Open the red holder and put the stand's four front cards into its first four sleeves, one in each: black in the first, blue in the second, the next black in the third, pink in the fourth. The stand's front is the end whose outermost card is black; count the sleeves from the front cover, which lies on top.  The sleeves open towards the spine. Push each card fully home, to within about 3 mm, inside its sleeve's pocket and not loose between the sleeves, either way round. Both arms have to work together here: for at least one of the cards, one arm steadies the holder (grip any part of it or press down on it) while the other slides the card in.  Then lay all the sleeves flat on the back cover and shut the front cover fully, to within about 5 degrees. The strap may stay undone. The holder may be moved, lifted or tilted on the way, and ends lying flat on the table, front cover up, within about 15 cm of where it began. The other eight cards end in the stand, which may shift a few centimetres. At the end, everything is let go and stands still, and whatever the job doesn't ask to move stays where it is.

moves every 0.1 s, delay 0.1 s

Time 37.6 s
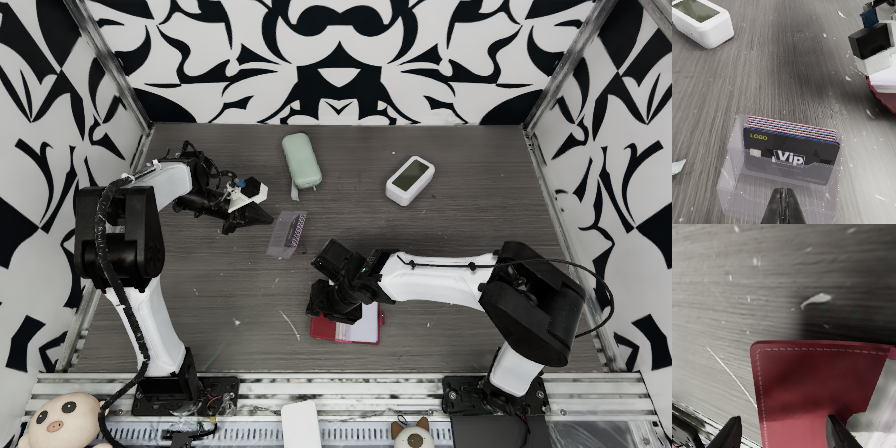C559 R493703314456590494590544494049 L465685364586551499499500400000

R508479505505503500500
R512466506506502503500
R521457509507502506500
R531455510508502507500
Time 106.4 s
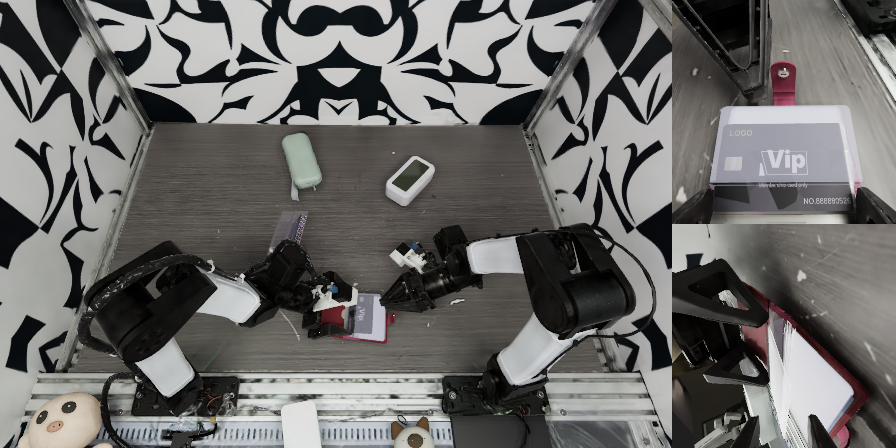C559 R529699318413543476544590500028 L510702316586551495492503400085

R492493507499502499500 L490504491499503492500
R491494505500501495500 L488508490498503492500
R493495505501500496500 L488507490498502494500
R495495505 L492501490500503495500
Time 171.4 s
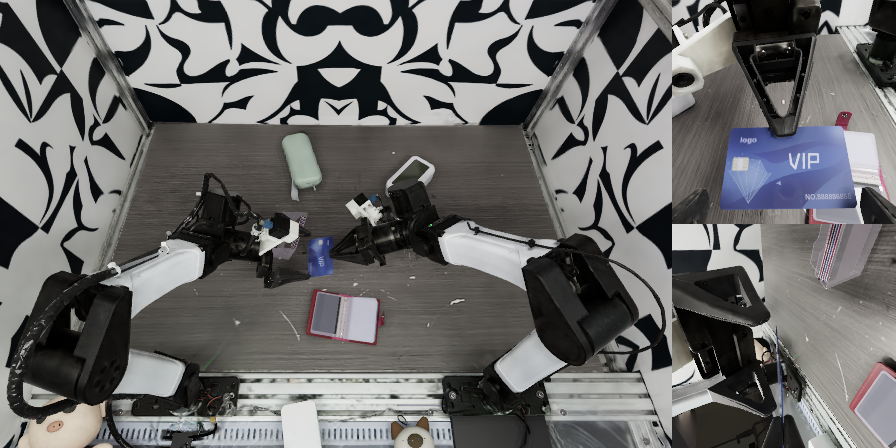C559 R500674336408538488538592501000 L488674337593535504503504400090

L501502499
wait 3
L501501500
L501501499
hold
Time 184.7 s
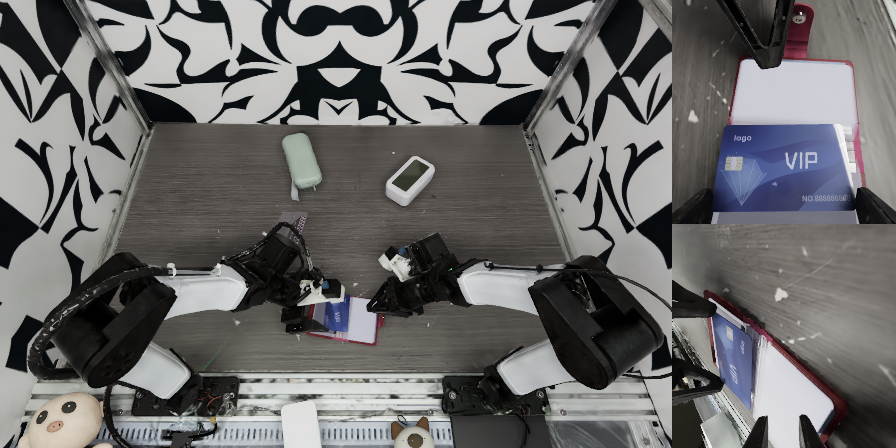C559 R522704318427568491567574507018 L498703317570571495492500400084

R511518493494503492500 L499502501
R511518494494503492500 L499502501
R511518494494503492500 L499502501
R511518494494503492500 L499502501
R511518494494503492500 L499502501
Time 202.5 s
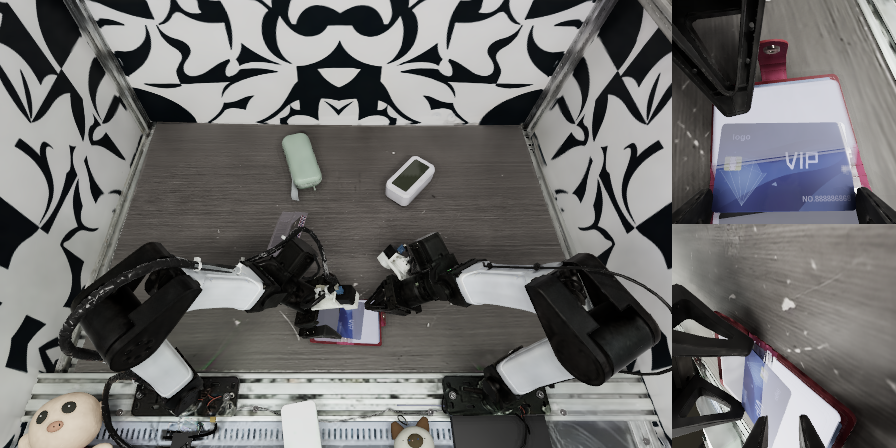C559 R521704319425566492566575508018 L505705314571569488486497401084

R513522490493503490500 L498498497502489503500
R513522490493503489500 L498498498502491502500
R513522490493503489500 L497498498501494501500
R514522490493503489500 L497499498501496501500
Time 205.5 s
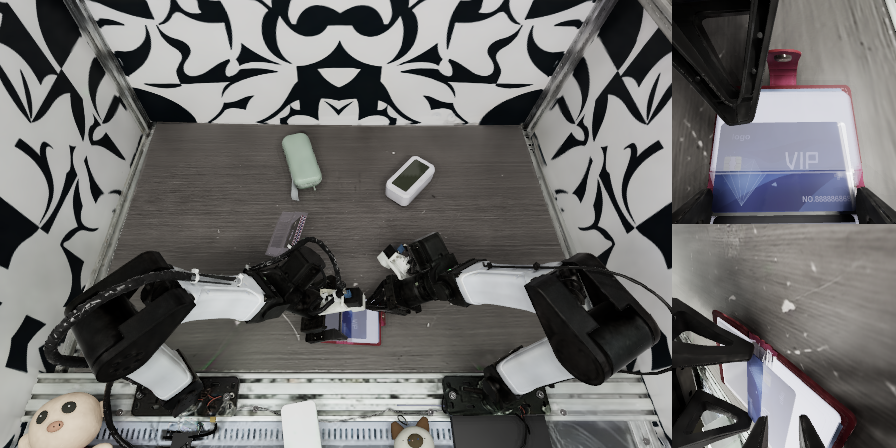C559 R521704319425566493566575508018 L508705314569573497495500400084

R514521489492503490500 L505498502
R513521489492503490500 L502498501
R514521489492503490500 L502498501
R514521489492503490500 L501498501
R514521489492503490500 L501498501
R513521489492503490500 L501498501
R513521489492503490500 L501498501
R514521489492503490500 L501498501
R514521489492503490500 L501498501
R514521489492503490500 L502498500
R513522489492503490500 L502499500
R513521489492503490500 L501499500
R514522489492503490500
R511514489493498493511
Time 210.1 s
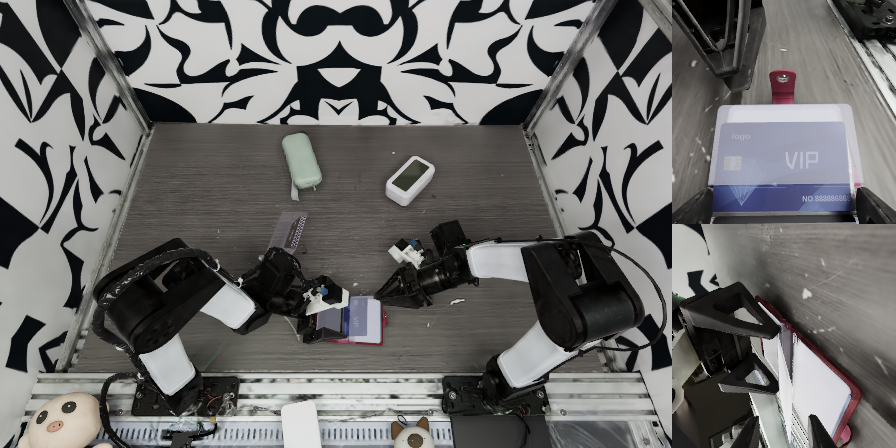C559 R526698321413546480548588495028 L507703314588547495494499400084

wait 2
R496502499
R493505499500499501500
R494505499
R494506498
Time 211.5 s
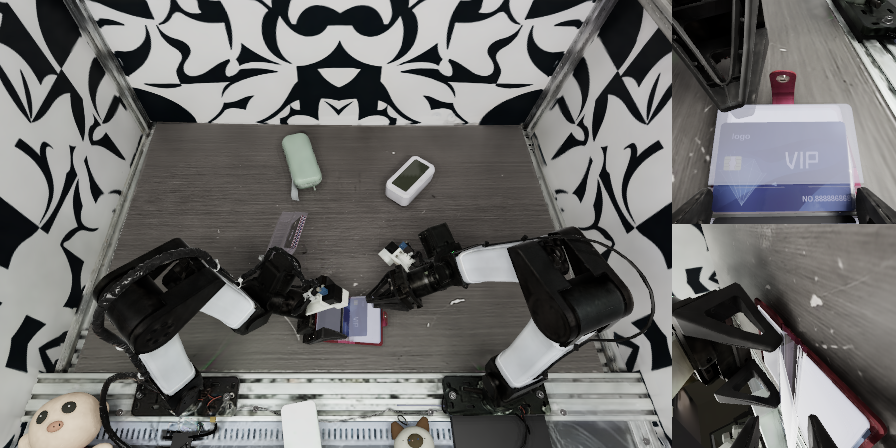C559 R521700320413545478547588495028 L507703314588547494494499400084

R500504498
R501504498
R501504497
R501504497
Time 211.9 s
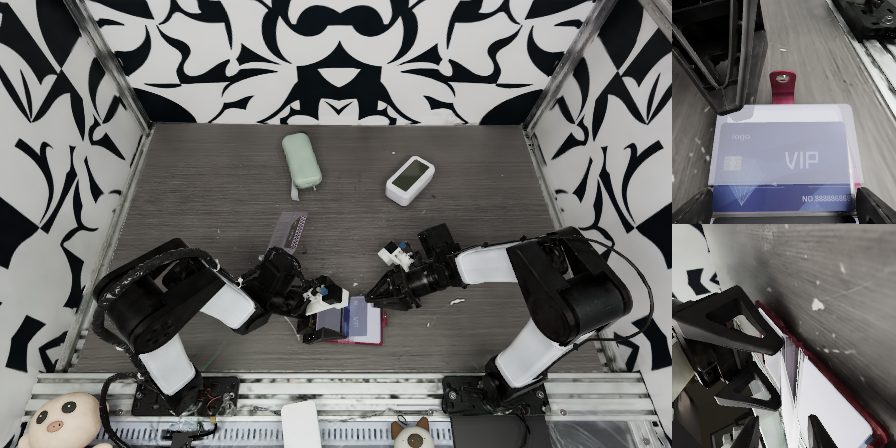C559 R521700320413544479546589495028 L507703314588547494494499400084

R501504497
R501502499
hold
hold
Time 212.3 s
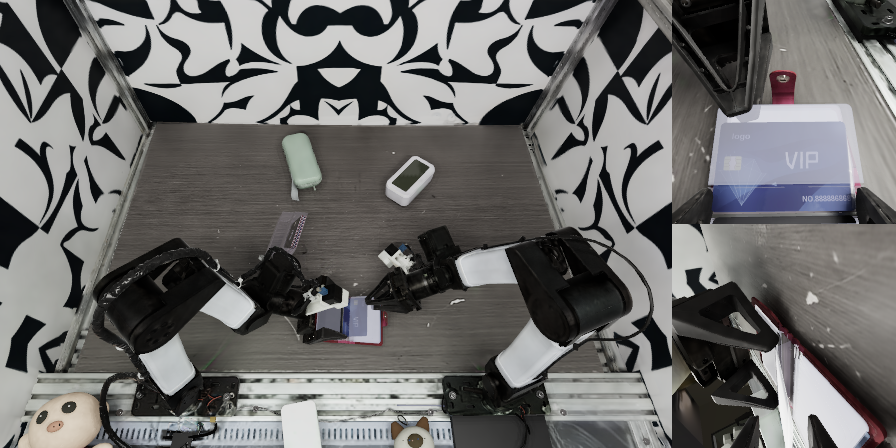C559 R521701319413544479546588495028 L507703314588547494494499400084

hold
R501501500500500500495 L501500500501500500514
R501501500500500500495 L501500500501500500507
R501501500500500500495 L499493500501500500505
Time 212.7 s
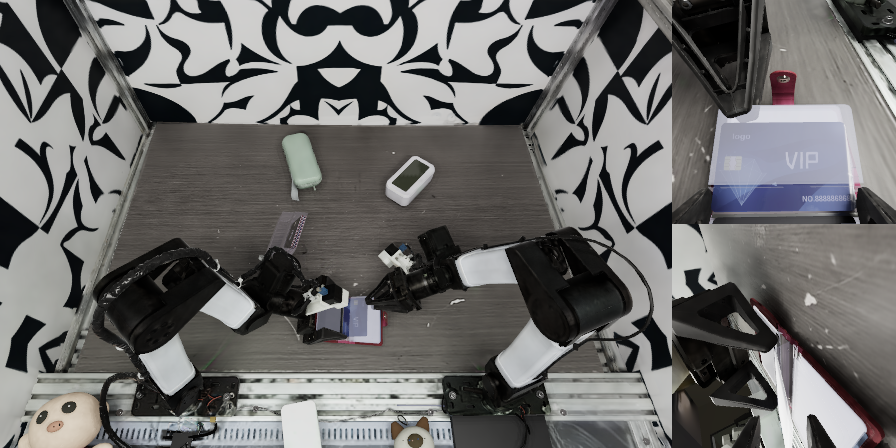C559 R521701319413545479547588495026 L507703314588547494494499400088

R501501500500500500495 L497488500
R503505499498501497495 L492480505
R505509498496502494495 L486479509
R506508497495503489495 L482483514497500503500
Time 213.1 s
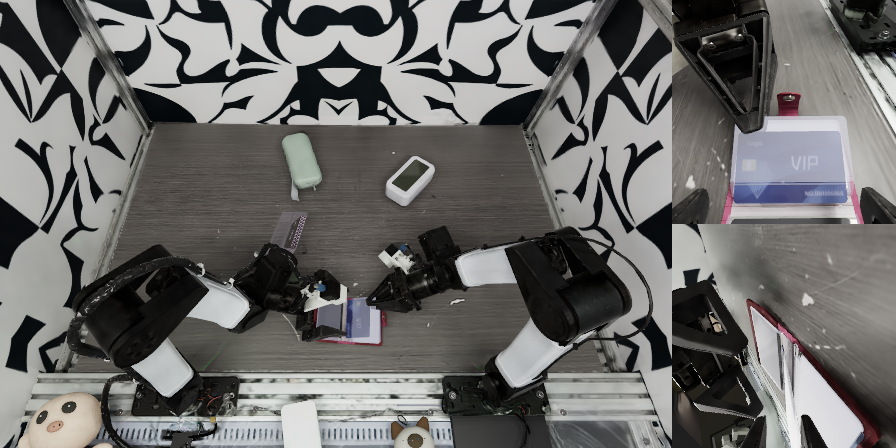C559 R521701319414546479548588494019 L506698316589545497496502400090

R506506497495503485495 L482486516497501504500
R505504497495504483495 L481489516497502504500
R504500498497504481495 L480490515496503504500
R503495501499503482495 L477491518497503504500
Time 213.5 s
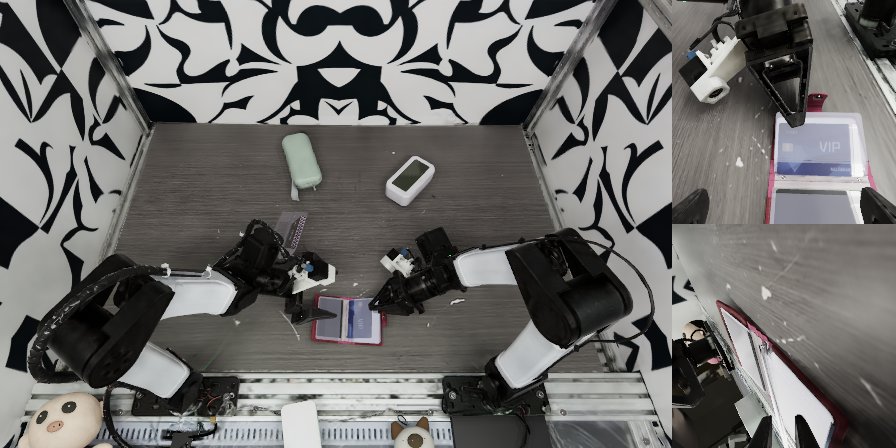C559 R523704318420556478559580489012 L500692324589546500499502400090

R501492504500503482495 L474492521497504503500
R501491505500503482495 L472492522497504503500
R503496504500504485495 L481497511496505502500
R506498503500504483500 L482501508495505502500
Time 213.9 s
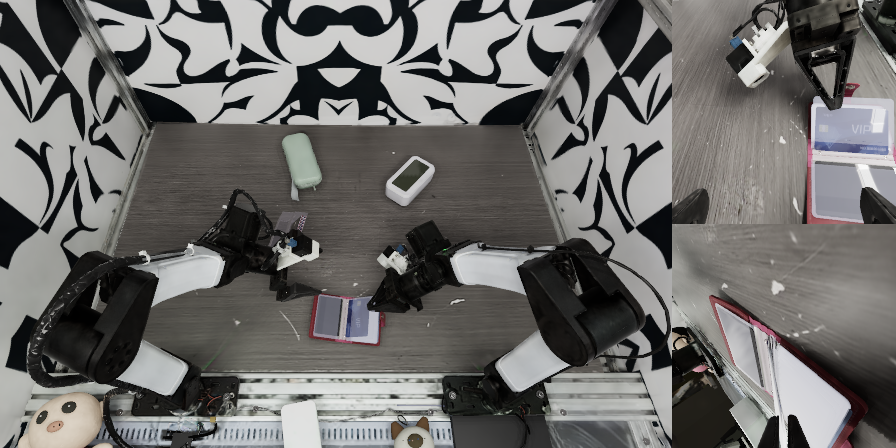C559 R521701318428565478568573491003 L491686336588547503501505400090

R508501503500505480500 L479502510494505502500
R509501503500505476500 L474498520494504502500
R511503503501506479500 L481497514495503501500
R512503504501506479508 L482497510495504501500
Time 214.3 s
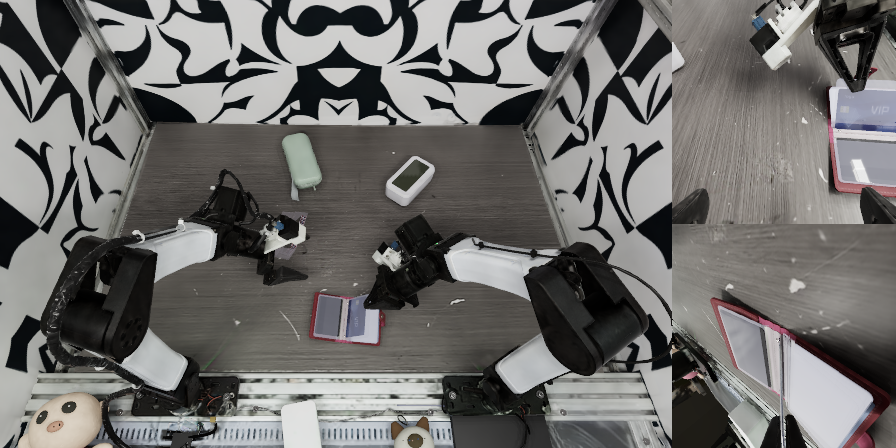C559 R519699318434572478575566491002 L485686343587549503501504400090

R512502504501506478500 L480498509494505501500
R512501504502505475500 L476495519494504501500
R513502504502505479500 L482496513494503500500
R512502504502504480500 L483497509494503500500
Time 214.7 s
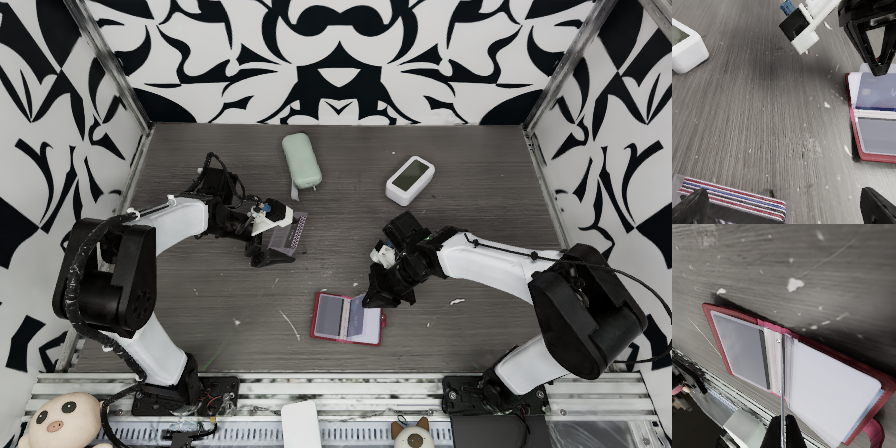C559 R518697318444581479583555490002 L478684352586551503500506400090

R511502504502504479500 L481499509492504500500
R509501504503503477500 L477498518493503500500
R509500504503502475500 L472501523493502499500
R509500504503502474500 L474507518493502499500
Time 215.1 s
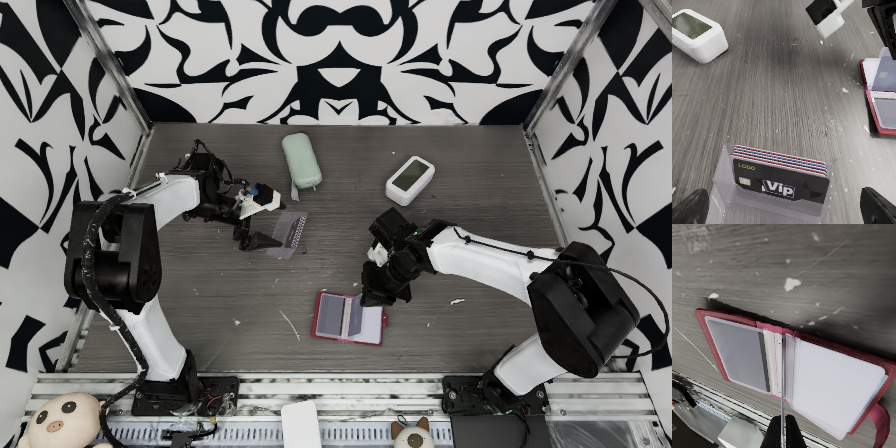C559 R517696318456588480590543490002 L470683361585552503500506400090

R511500504503503476500 L480510511492503499500
R511499504503503474500 L490508500492503498500
R511498503503503471500 L498503493492503498500
R509497503503502469500 L502500489492503498500
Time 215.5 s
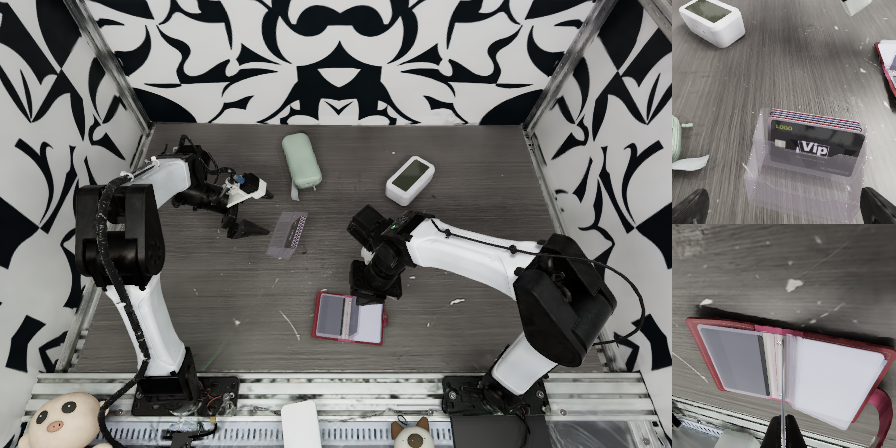C559 R514695318475595481597523491002 L463685368585552502499506400090

R510496502503501468500 L503500491493502498500
R506496503504501471500 L503501493493501498500
R504497505504501475500 L503502493493501498500
R503497505504501480500 L503501494493501499500
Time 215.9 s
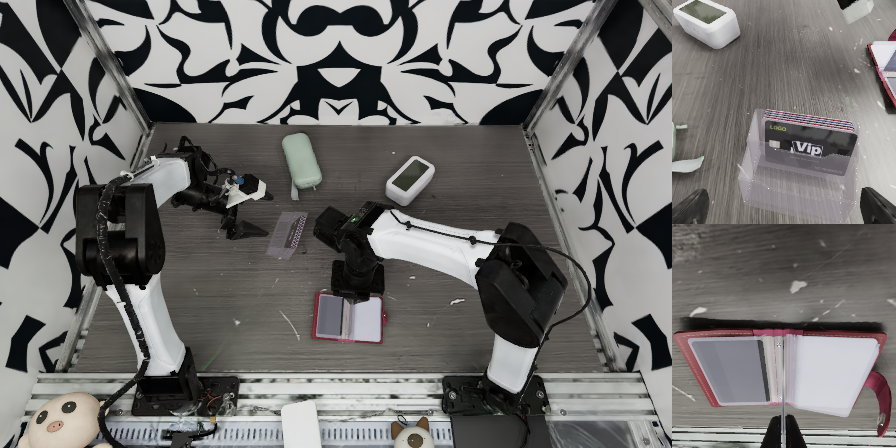C559 R511694319496598482600503493002 L463685367585552500498505400090

R503498506504501488500 L502500495495501499500
R502500506504501493500 L502498496497500499500
R500501507504500497500 L501499497
R499501507504500499500
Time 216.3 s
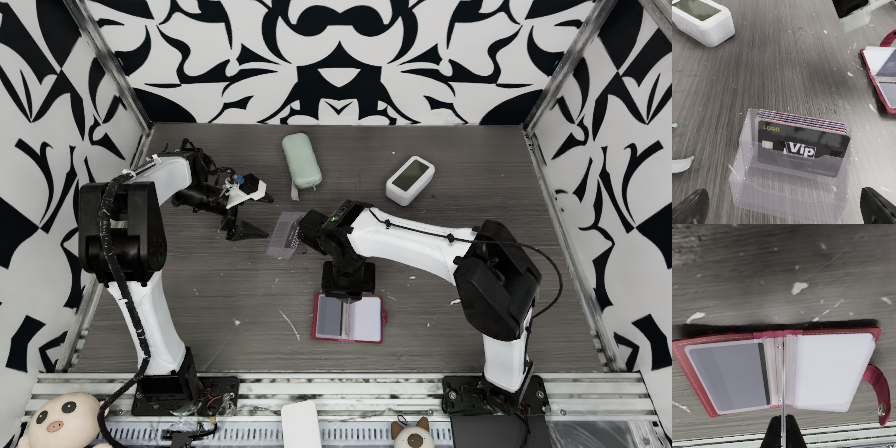C559 R510694319504598483600494493002 L464685366586551498497500400090

R499503507504500498500
R499505507504500498500
R500507506503500498500
R501508505503500498500
R501507505503500498500
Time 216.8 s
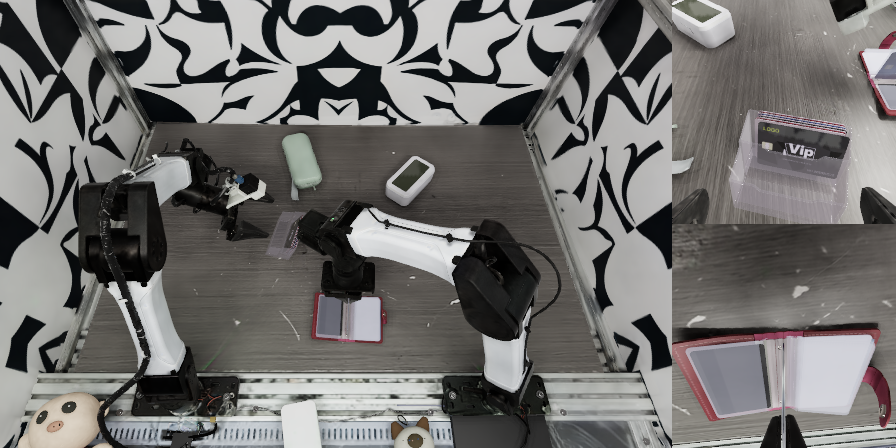C559 R509695320505599483600494493002 L464685366586551498497500400090

R501506504503500498500
R501506504
R501506504
R501506504
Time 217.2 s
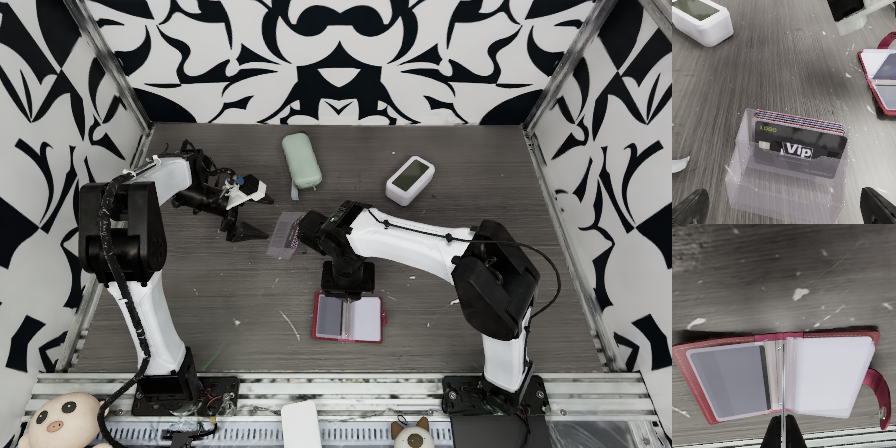C559 R509695320505599484600494493002 L464686366586551497497499400090

R501506504 L500499501
R502505503 L500498501
R502505503 L500498501
R502505503
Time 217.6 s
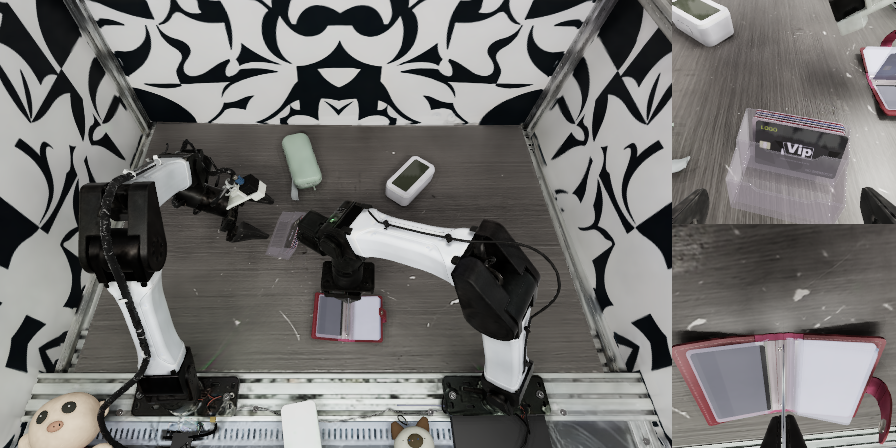C559 R509695320505599484600494494002 L464686366586551497498499400090

R502505503
R502505503
R502505503
R502505503
R502505503
R502505503
R502505503
R502505503
R502505503
R502505503
R502505503
R502505503
R498506504
R495507505502500498509
R494507505
R492507505
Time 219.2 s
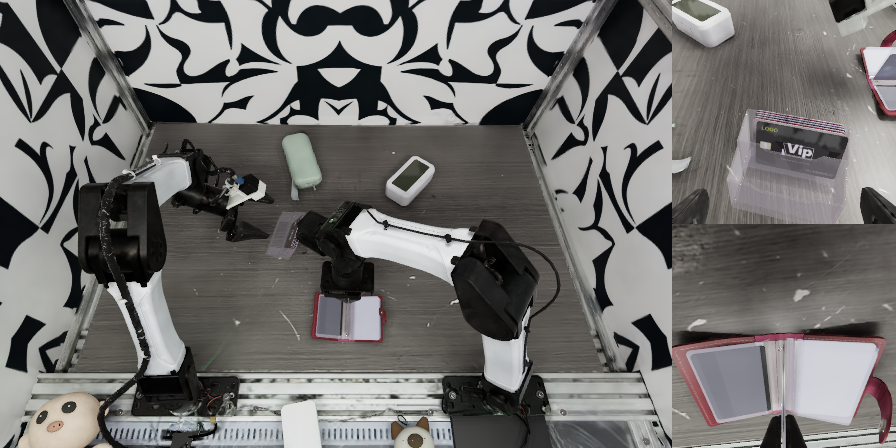C559 R509695320506599484600493494002 L464685366586551498498500400090

R490508505
R490508505
R489508504
R486509504
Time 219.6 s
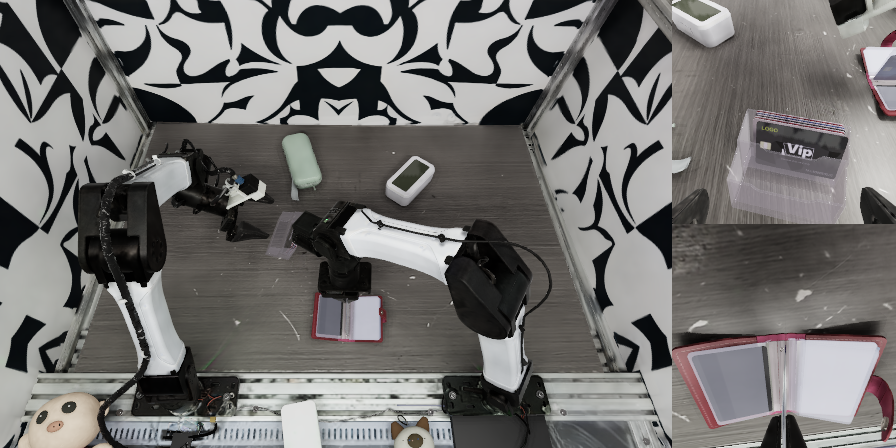C559 R508695320507599485599492494002 L464685366586551498498500400090

R487509504
R491508505
R492507504
R492507504
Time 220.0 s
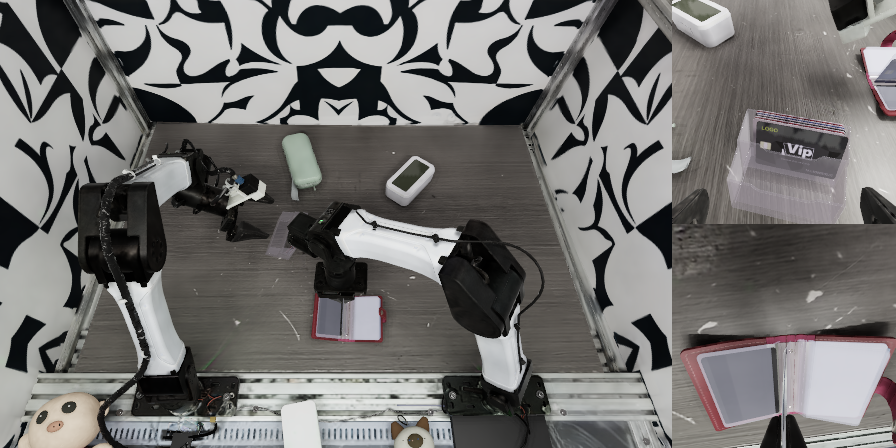C559 R507696320508599485599491494002 L464685366586551498498500400090

R492507504
R492507504
R493507504
R492507504
R492507504
R480509505501501505525 L500500500500500500460
R467511506501501508525 L500500500500500500460
R466509505501501511513 L500500500500500500460
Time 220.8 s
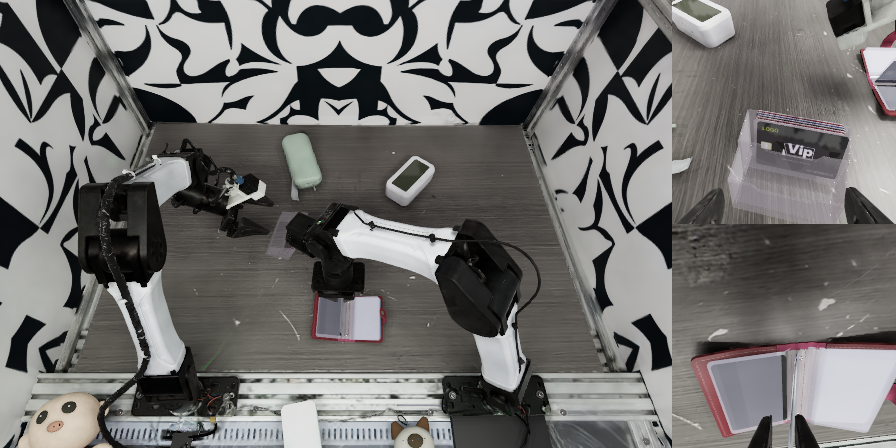C559 R503700321506599486600493494026 L464685366586551498498500400051

R468501504501501514500 L500500500500500500460
R474498503501501515500 L500501500500500500460
R480500501500501513500 L500500500500500500478
R485502499500500512500
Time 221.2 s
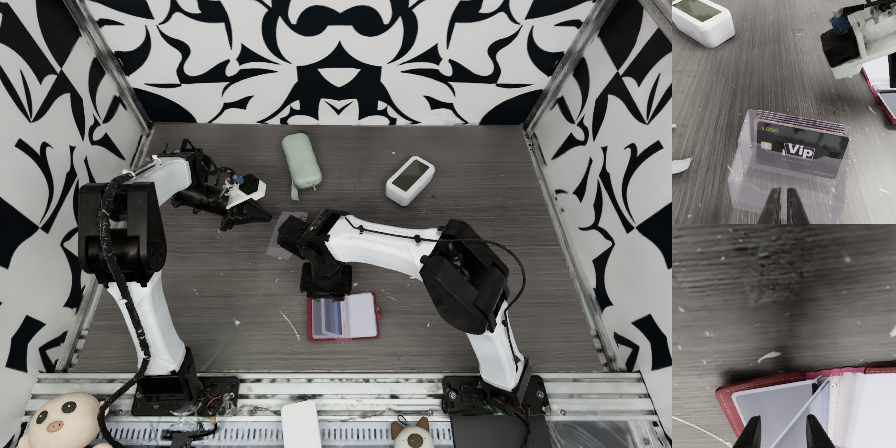C559 R497703323497599488600502494026 L464685366586551498498500400000

R485504499499500512500
R487508498498500512500
R487512498498500511500
R490514496497500508500
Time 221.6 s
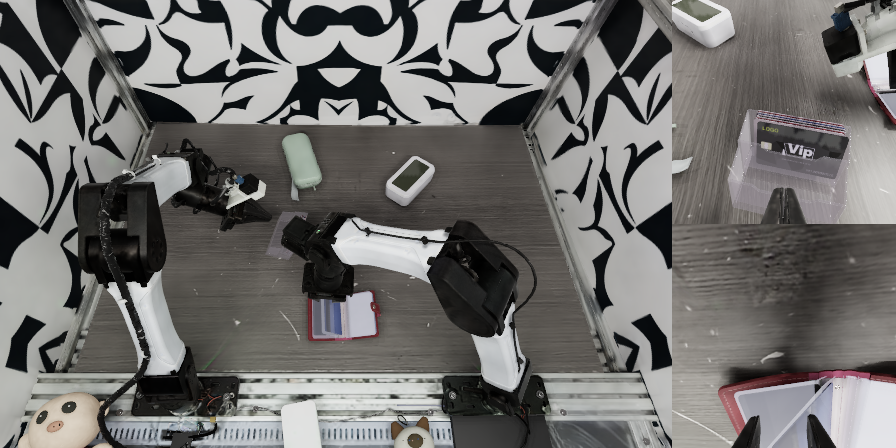C559 R497703323493599490600507493027 L464685366586551498498500400000

R492516495496500505500
R493510495496500504500
R494504494495500504500
R494503494495500504500
R495499495496500504500
R495495495496500504500
R496492495496500504500
R496490495496500504500
R495487496496500505500
R495484496496500505500
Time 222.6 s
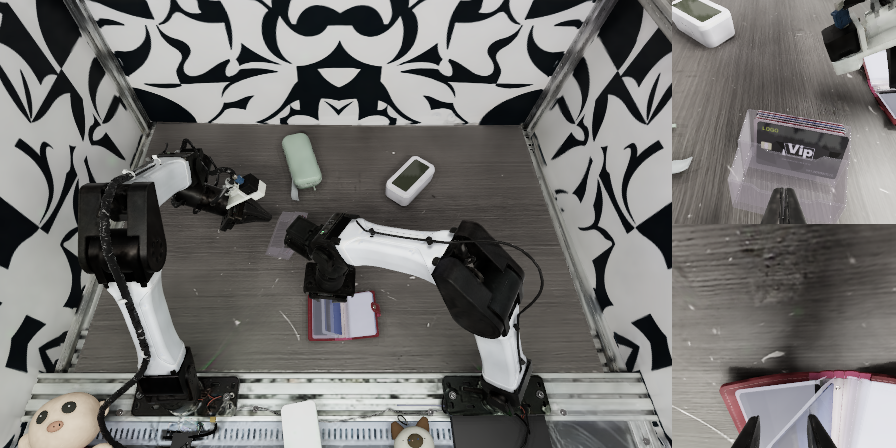C559 R497702323491599490599509493027 L464685366586551498498500400000

R495481496497500505500
R495481496497500505500
R495482496497500505500
R495482496497500505500
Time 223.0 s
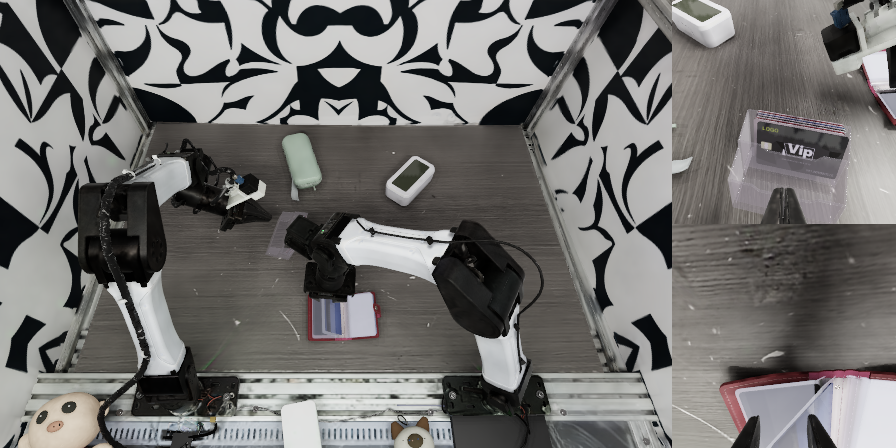C559 R497702323490599490599509493027 L464685366586551498498500400000

R495482496497500505500
R495482496497500505500
R495481496497500505500
R496483497498500504500
R498485499499500503500
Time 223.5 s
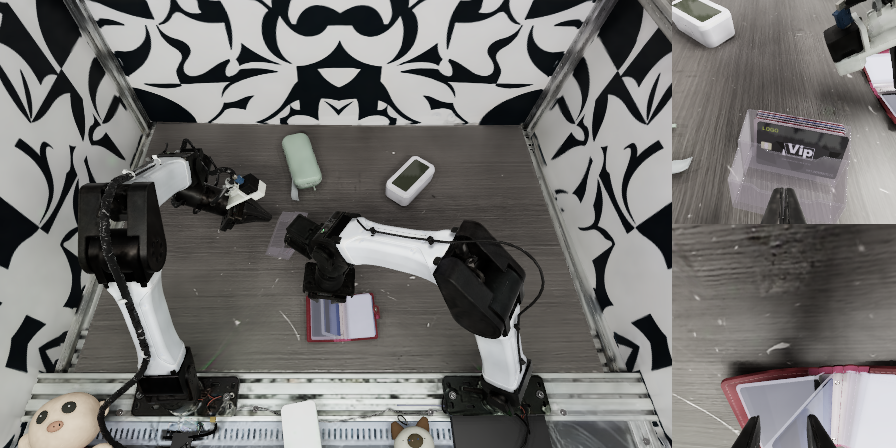C559 R496701322488598487599511493027 L464685366586551498498500400000

R500490501
R502497501
R503501502
R502502502
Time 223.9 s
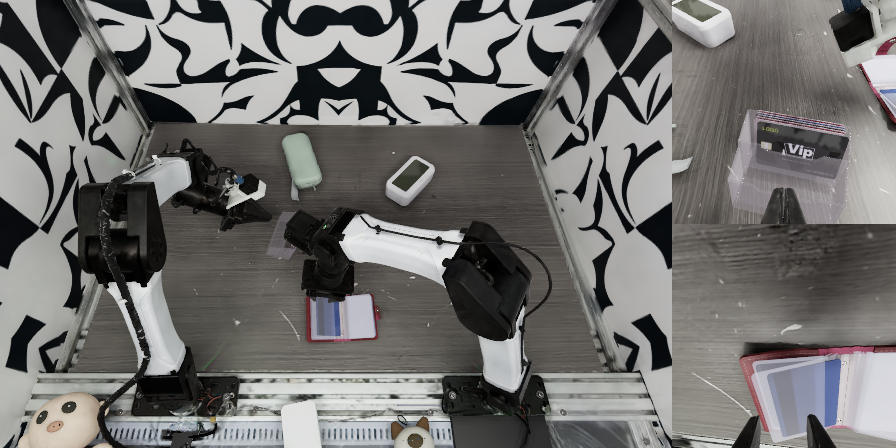C559 R495697321485598486599514493027 L464685366586551498498500400000

R502502502
R501502502
R501502502
R501502502
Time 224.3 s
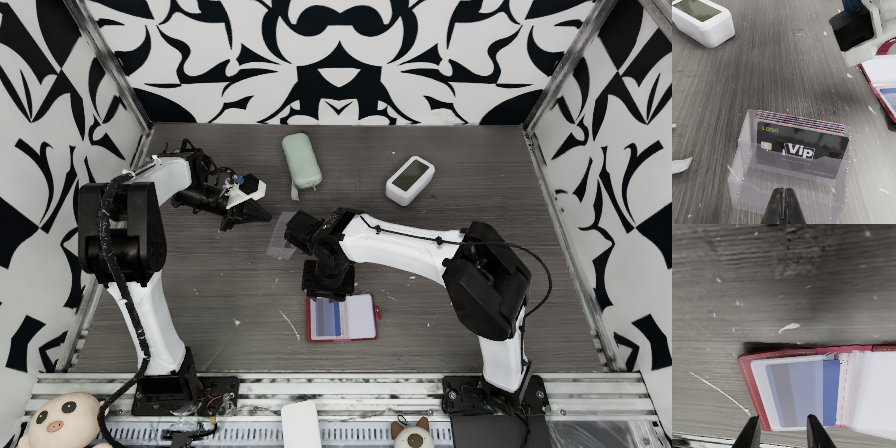C559 R495697321486598486599514493027 L464685366586551498498500400000

R501502501
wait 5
R501504492504497500540
R502507484508493500540
R504510479511491500526
R499507479512490502506
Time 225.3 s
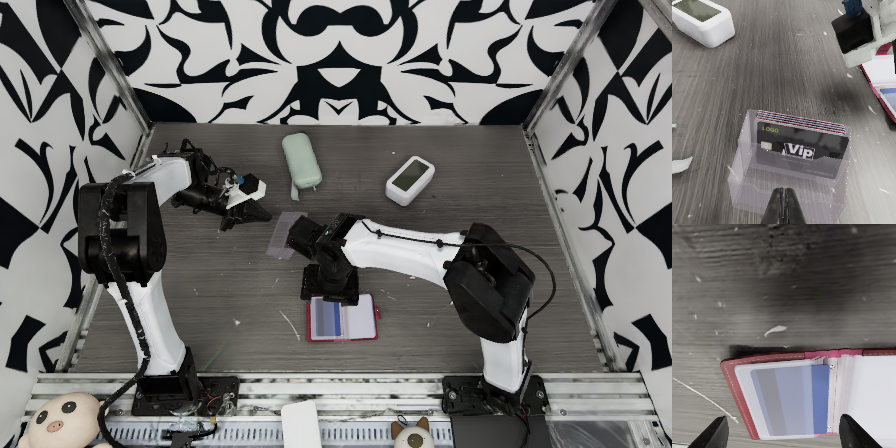C559 R498700319488599489599511496067 L464685366586551498498500400000

R495502489510493503500
R494505499507497504500
R494508503504499503500
R497508502503500502500
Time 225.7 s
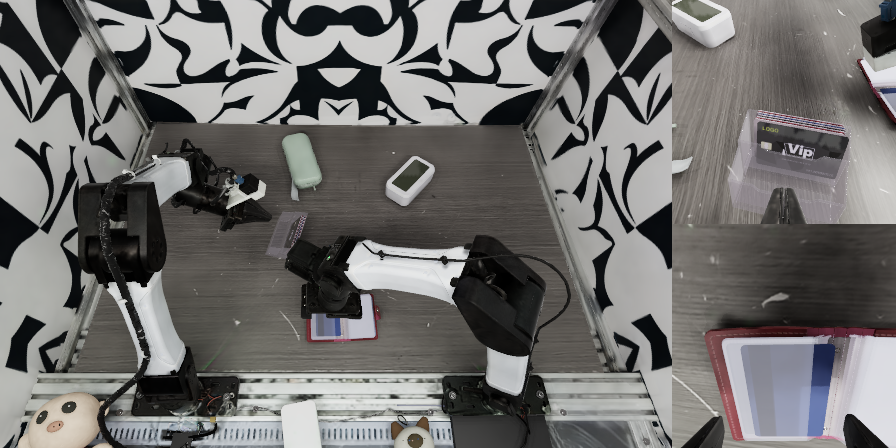C559 R498703314488599496599512504071 L464685366586551498498500400000

R497507501
R498509500
R498508499
R499509498
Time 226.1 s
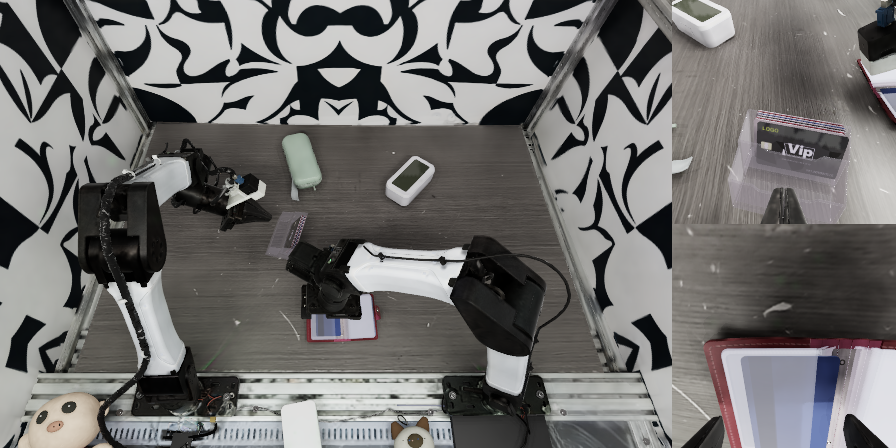C559 R498704315487599497599514504071 L464685366586551498498500400000

R499510498
R500513498
R500514498
R499513498
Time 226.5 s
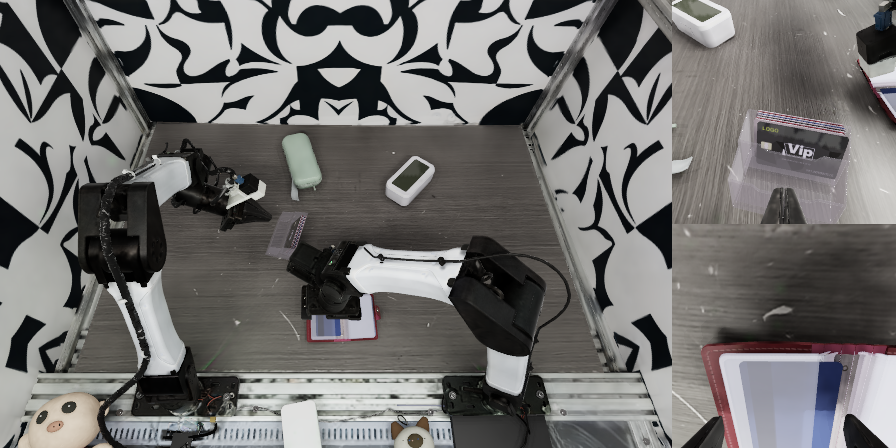C559 R497705315486599498599514504071 L464685366586551498498500400000

R500511498
R501511497
R502511497
R502511497
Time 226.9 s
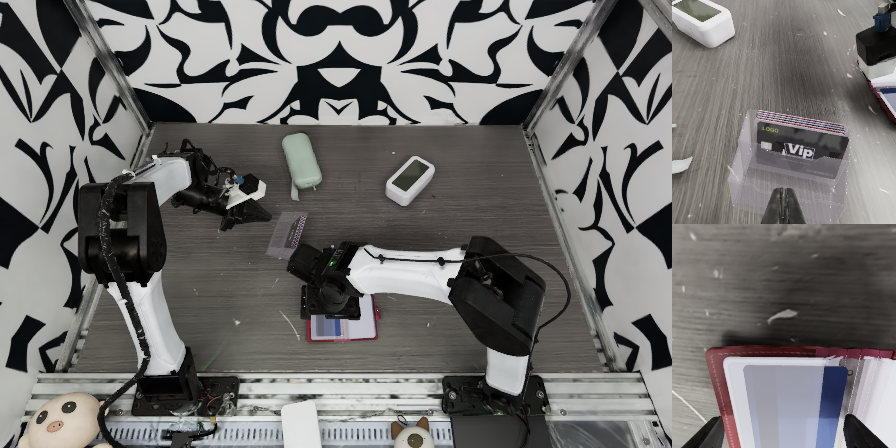C559 R497705315485599498599515504071 L464685366586551498498500400000

R502511497
R502510497
R501507497
R501504497
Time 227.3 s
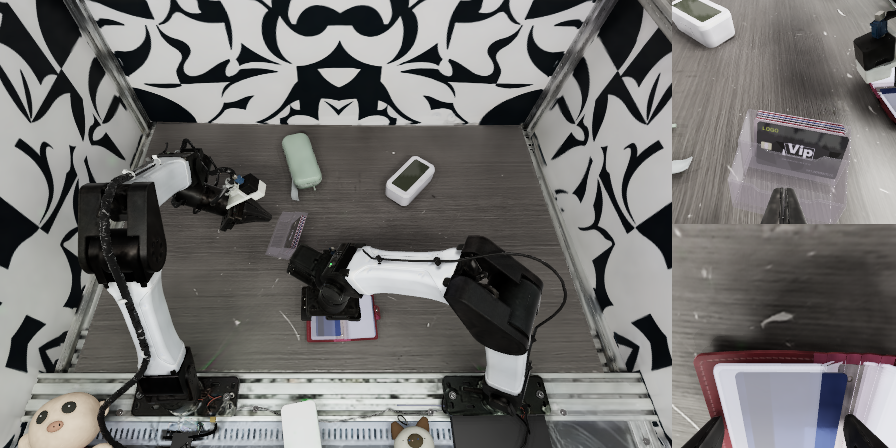C559 R497707315486599498599514504071 L464685366586551498498500400000

R501504497
R501504497
R501504498
R501504498
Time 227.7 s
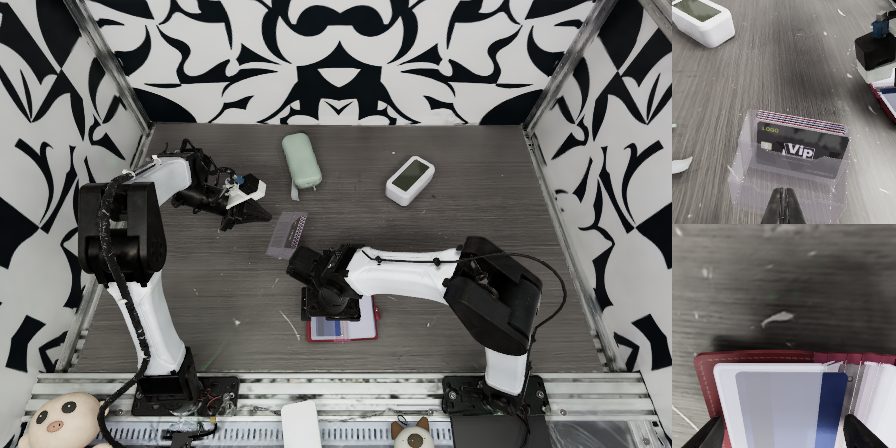C559 R497707315486599499599514505071 L464685366586551498498500400000

R499503498498500500495
R497503499498500500495
R496503499498500500494
R495502499499500500494
R495502499499500500494
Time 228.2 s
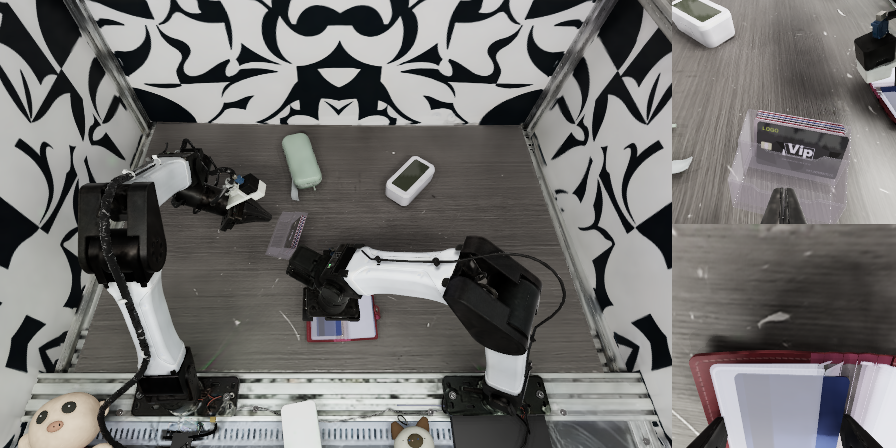C559 R497707315487599499599513505065 L464685366586551498498500400000

R495502499499500501494
R496502499499500500494
R497502499498500500494
R498502499498500500494
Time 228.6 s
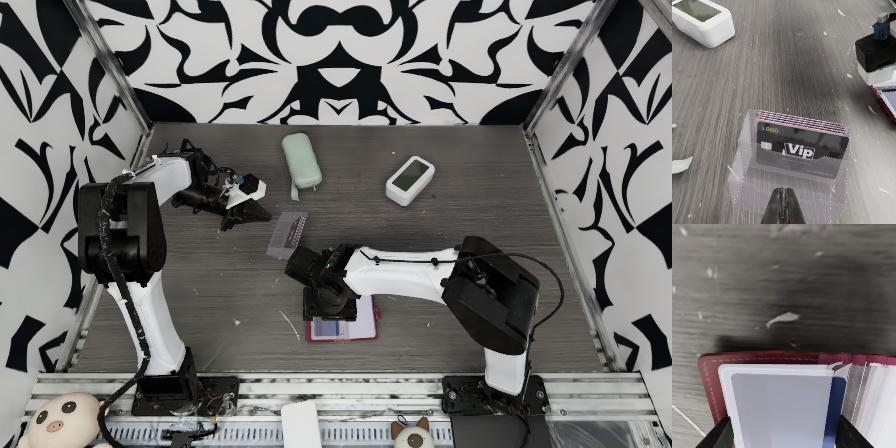C559 R497707315486599499599514505058 L464685366586551498498500400000

R499502499498500500495
R500502499
R500503499
R500503499
R500502499
R499500499499500499514
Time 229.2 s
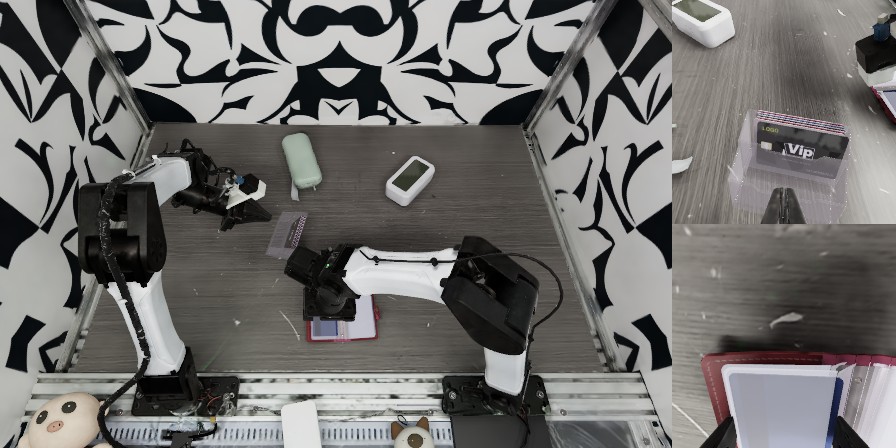C559 R496707315486599499599514505055 L464685366586551498498500400000

R500499499499500499509
R501495499
R504491499
R504483499
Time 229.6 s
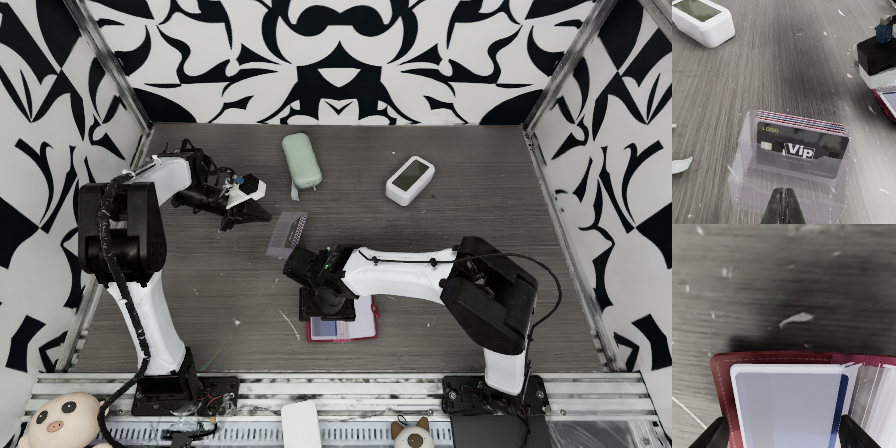C559 R495707315485599499599515506064 L464685366586551498498500400000

R504476499
R498465510499502501500
R493455521500504505500
R491450529501505507500
